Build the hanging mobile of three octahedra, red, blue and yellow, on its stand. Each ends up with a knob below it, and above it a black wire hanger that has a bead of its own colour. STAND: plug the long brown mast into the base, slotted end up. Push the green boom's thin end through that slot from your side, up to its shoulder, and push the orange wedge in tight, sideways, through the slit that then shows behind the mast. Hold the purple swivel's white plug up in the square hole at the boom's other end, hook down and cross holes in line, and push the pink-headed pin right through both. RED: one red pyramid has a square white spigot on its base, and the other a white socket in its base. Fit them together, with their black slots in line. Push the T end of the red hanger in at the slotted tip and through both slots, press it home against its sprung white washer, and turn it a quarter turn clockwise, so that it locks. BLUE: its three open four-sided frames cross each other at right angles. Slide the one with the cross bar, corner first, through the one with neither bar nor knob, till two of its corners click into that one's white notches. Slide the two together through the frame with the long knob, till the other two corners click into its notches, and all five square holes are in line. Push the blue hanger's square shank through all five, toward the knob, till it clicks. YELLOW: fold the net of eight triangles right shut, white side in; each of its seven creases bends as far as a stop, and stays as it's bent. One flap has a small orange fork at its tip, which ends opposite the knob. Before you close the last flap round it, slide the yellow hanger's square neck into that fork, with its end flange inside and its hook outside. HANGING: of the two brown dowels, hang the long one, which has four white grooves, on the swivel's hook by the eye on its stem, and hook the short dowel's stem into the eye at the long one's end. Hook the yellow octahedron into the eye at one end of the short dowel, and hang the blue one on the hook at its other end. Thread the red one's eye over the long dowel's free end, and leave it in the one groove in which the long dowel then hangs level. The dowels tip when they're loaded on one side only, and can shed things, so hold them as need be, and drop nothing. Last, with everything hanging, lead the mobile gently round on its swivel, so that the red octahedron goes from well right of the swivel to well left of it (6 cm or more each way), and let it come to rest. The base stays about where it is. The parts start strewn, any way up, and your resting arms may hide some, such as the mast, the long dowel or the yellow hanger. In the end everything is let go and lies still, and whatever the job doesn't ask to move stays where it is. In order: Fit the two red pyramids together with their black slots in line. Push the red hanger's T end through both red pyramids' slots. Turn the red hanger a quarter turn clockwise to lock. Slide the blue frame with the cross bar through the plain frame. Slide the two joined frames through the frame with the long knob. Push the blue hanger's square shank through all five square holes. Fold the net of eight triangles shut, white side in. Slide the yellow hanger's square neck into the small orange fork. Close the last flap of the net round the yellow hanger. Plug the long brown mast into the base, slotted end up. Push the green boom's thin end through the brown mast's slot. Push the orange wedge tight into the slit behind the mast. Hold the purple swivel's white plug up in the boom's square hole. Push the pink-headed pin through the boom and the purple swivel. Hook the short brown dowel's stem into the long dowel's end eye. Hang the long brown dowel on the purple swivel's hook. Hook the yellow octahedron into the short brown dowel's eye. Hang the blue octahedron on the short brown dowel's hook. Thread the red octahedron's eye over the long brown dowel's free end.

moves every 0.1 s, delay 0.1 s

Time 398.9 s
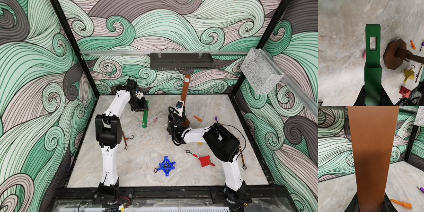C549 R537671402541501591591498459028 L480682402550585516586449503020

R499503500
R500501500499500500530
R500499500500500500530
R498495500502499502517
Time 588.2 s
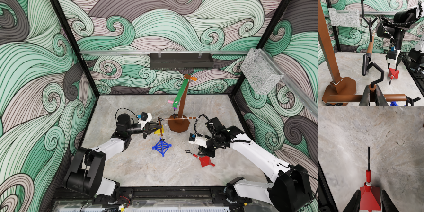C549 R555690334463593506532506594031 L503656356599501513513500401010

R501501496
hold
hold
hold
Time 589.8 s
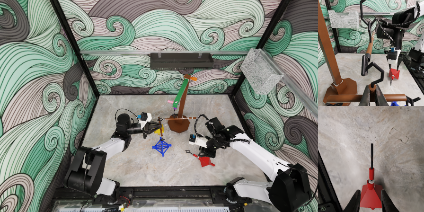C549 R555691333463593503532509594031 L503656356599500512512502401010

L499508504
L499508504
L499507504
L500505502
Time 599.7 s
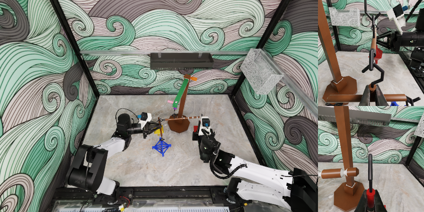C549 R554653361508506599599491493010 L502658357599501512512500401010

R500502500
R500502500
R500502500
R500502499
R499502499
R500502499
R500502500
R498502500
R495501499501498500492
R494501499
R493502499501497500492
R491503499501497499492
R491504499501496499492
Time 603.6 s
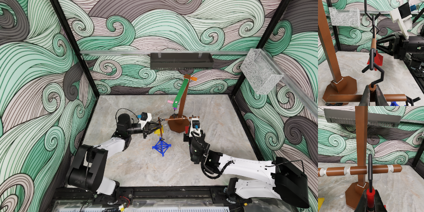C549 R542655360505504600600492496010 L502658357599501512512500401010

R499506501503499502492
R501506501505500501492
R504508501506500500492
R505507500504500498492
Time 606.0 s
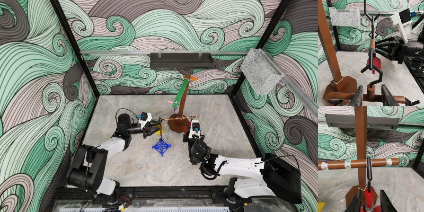C549 R542656361505498600600495495028 L502658357599501512512500401030

hold
hold
hold
hold
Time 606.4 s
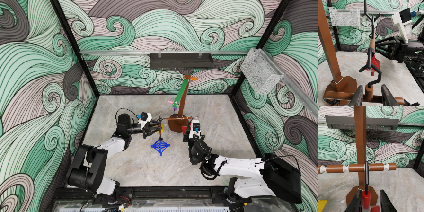C549 R542656361505497600600496495028 L502658357599501512512500401030

R499502501 L495500499
R499502501 L491499498
R499502500 L491499498
R499502500 L491499495
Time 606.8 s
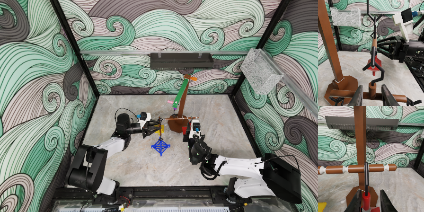C549 R542656361505497600600496495028 L501658358599501514514500401030

L491499493
L490500492
L491501492
L492503491
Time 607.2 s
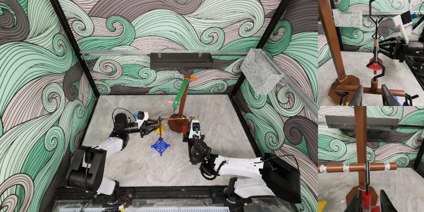C549 R542656361505497600600496495028 L498657359599500514514501401030

L491504490498502501500
L492505491497502501500
L494506491497502501500
L497507491497502500500
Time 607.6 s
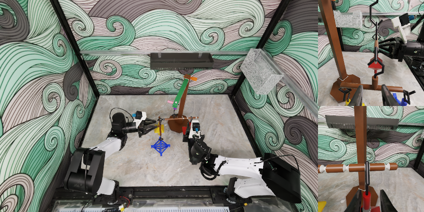C549 R542656361505497600600496495028 L496656358599500514514501401030

L498507491498502500500
L498506492
L499505493
L499503494
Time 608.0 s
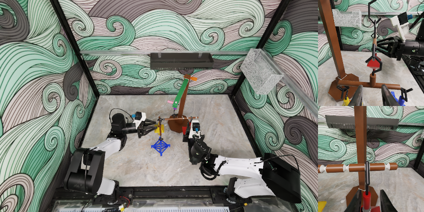C549 R542656361505497600600496495028 L496657357599501513513500401030

L499501496
L499499498
L500499499
hold
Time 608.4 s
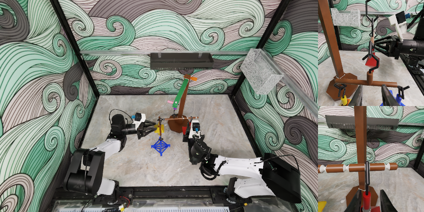C549 R542656361505497600600496495028 L496658356599501512512500401030

hold
hold
R500500501500498500508 L494500500
R500500502500496500508 L487499500500499500500
R499500502500493501500 L475501504499495500500
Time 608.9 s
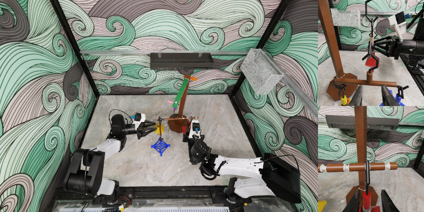C549 R542656361504497600600495496034 L495658356599500513513500401030

R499499503500490501500 L468502507498492500500
R498497502500488502500 L463505510497488500500
R496497502500486502500 L461506512496487500500
R494498502499483502500 L460507513495486500500
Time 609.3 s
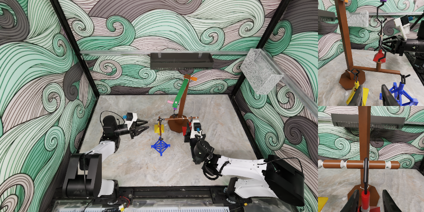C549 R543657362496498600600495504036 L483658359597500524524500403030

R493500503499482501500 L460508515494485500500
R491500502499480501500 L460509515494485500500
R489500501499480501500 L463510514494486500500
R490500500499483502500 L474509510495490500500
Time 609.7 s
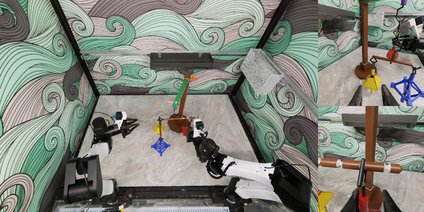C549 R543658363481499598598495519036 L469658364591501541541497409030

R490498499500485502500 L478508509496491500500
R491497499500486502500 L480507508497492500500
R493496499500487502500 L479506509497492500500
R495494499500489503500 L482506509497493500500
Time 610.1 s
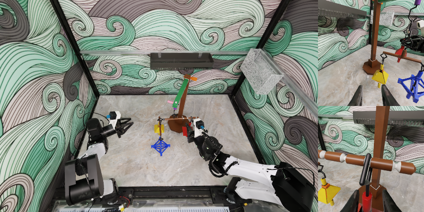C549 R541660364468501595595494532036 L462660367587502549550495413030

R495494498501491503500 L487506507497494500500
R496495497500490503500 L489506507497495500500
R497495497500490503500 L489505508498495500500
R498492498501490503500 L489505508498495500500
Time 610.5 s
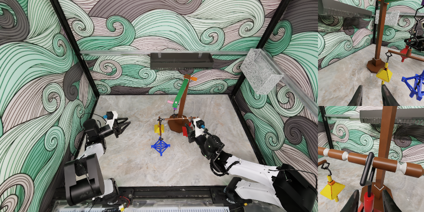C549 R540660364460502592592495540036 L458660368584502554554494416030

R496492497501489503500 L488505509498495500500
R496493497501491503500 L490505508498495500500
R496493496500487502500 L493505507498496500500
R496493496500484502500 L495505507498497500500
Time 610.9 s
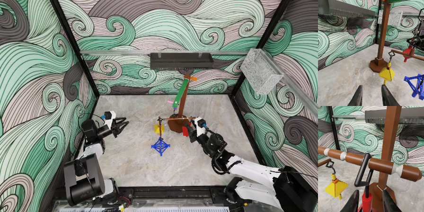C549 R540660364453503588588496548036 L455660368583502556556494418030

R496492496500481502500 L496505506498498500500
R493493494500478502500 L496505506498498500500
R490493493500477502500 L496505506498498500500
R489491492501477502500 L497504505
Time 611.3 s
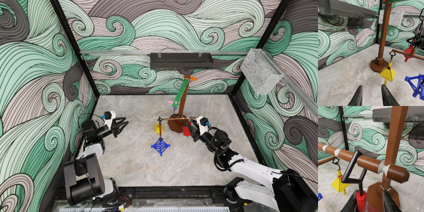C549 R541661365441504580580497560036 L455661369582503557557494418030

R488491492501478502500 L498502504
R489487493502479502500 L499499503
R490483495503481503500 L499498502
R491480496504483503500 L500498501
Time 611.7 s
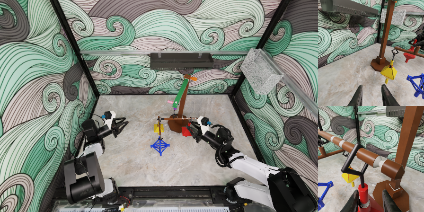C549 R540663363427507568568500573036 L454662370581504558558492419030

R492481496504486503500
R494480497505488503500
R495480498505491503500
R497481500505494502500
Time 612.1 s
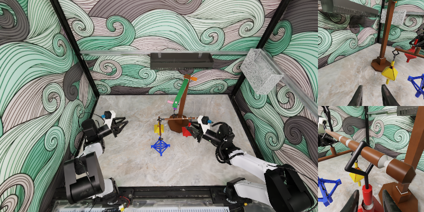C549 R539663362419507558559502581036 L454662370581504558558493419030

R497481501505497502500
R498482502505498502500
R499483503505499502500
R499483503505499502500
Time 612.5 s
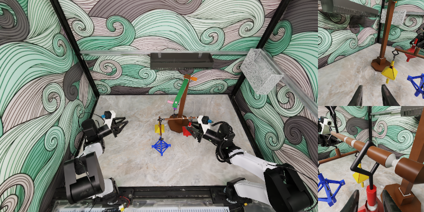C549 R538662361417507556556502583036 L454662370581504558558493419030

R500485503504500502500
R500490502503500501500
R501495501
R501498500
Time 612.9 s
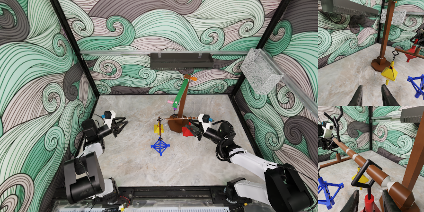C549 R538659362417504555555499583036 L454662370581504558558493419030

hold
hold
hold
hold
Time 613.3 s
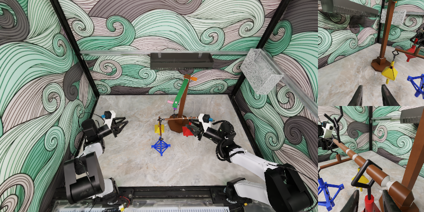C549 R538659362417503555555499583036 L454662370581504558558493419030

hold
hold
hold
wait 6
R499500498500501501484
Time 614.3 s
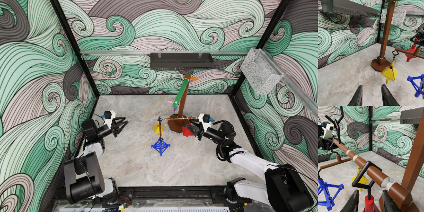C549 R538658362417503555555499583036 L454662370581504558558493419030

R498500495500501501485
R499500494500502501491
R500503493499503501500
R500507492498504501500
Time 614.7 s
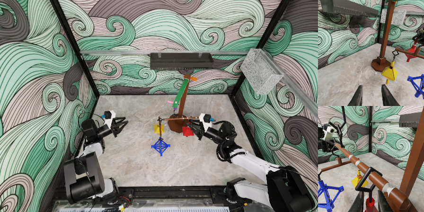C549 R538656362417501556556498583021 L454662370581504558558493419030

R500510493498505502500
R500510493498505502500
R501509493499506502500
R501507492499506502500
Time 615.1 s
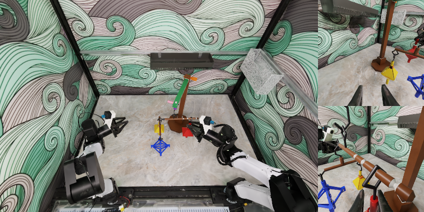C549 R538657359419499559559499581021 L454662370581503558558493419030

R501505491500507502500
R501506491500508502500
R501507491499508502500
R501508492499509502500
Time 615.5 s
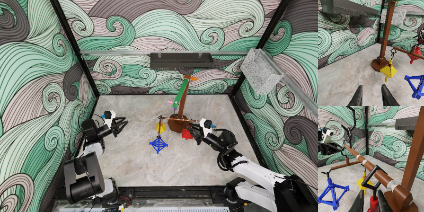C549 R537656356422496563563499578021 L454662370581503558558493419030

R502508492499509502500
R501509492499510501500
R502508492499511501500
R501508492498511500500
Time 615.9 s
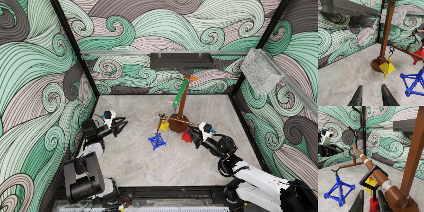C549 R536656352426494567567499574021 L454662370581503558558493419030

R502511493497512500500
R501515494496512499500
R501518495495513498500
R500518495495513497500
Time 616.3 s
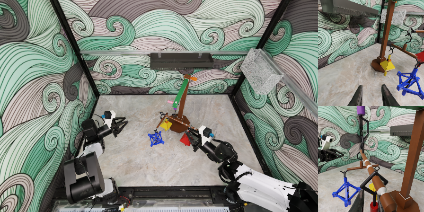C549 R534654347431490572572500569021 L454662370581503558558493419030

R500516495495513496500
R500517495495513495500
R499517495494514495500
R498515496494514494500
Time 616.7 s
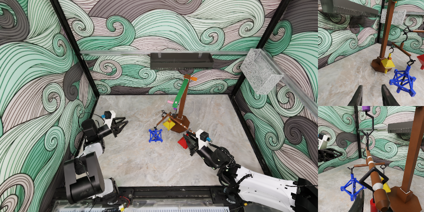C549 R531655344437492577577502564021 L454661370581503558558493419030

R497512497493514494500
R496509499493514494500
R494507498493513495500
R493509498493513494500
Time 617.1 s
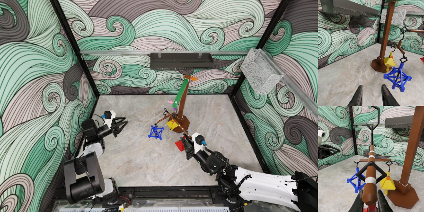C549 R528657340443498582582502557021 L454661370581503558558493419030

R493510498493513494500
R492509498493514495500
R492509498494514495500
R492509499495514496500
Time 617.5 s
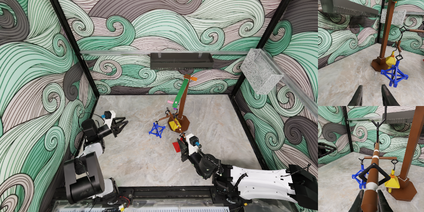C549 R524657338451505587587502549021 L454661370581503558558493419030

R492509499496514496500
R492509500496515496500
R491507499497515496500
R491507500497516497500
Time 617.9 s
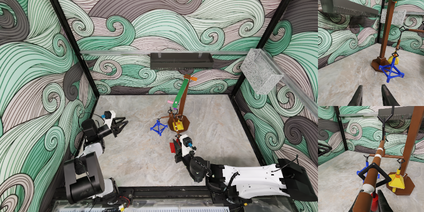C549 R519658338461508592592503539021 L454661370581503558558493419030

R492508500497516496500
R492509502497516496500
R493509502498515496500
R493510502498515495500
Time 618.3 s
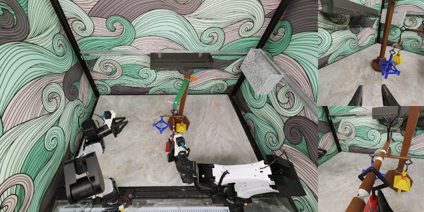C549 R513657338473511596596505527021 L454661370581503558558493419030

R494511501498514494500
R494510503498514494500
R496511504499513493500
R497512505499512493500
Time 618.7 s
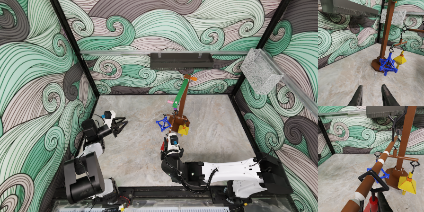C549 R509656339484513598599507515021 L454661370581503558558493419030

R497512505499512492500
R498511505499511492500
R498510505500511492500
R501511506500510491500
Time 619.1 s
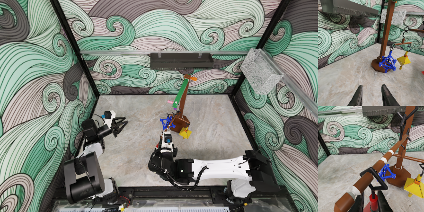C549 R504657341492515598599508507021 L454661370581503558558493419030

R501511507500510491500
R503510508501510491500
R504509509501510491500
R505508509501509490500
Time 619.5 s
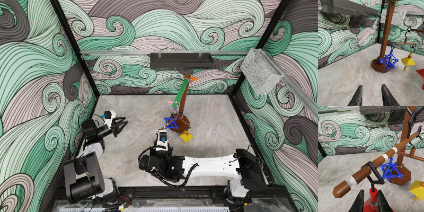C549 R500657343498517598600509501021 L454661370581503558558493419030

R505508509501508490500
R506507508502508490500
R505507508502508490500
R505507508502507490500
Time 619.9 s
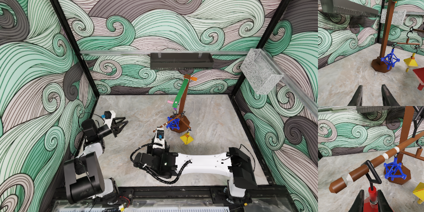C549 R498658345503519598599509495021 L454661370581503558558493419030

R506506508502507489500
R508506508502506489500
R507505507502506490500
R508506506502505489500
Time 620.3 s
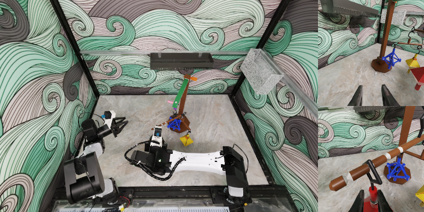C549 R497658347507520598599509491021 L454661370581503558558493419030

R507506506502505489500
R507506505503504489500
R507506505503504489500
R508505504503504490500
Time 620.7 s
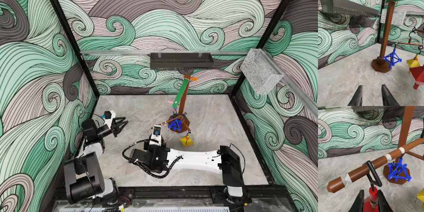C549 R496658349509520597599509489021 L454661370581503558558493419030

R507504503503503490500
R507504502503503490500
R508504502503503490500
R508504502503503490500
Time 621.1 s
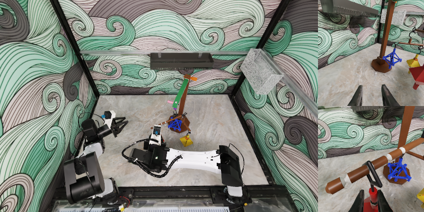C549 R496658349510520597599509488021 L454661370581503558558493419030

R507504502502502491500
R505502501502502493500
R503500500501501496500
hold
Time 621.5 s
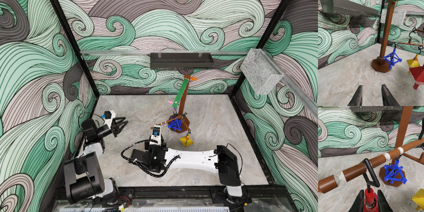C549 R498659350513517598599502486021 L454662370581503558558493419030

hold
hold
hold
hold
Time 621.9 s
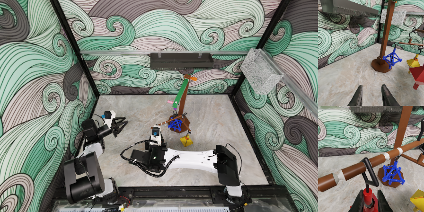C549 R498659350514517598599500486021 L454662370581503558558493419030

R500500500500500500528
R500500500500500500528
R499499496500499500515
R497499491500498500500
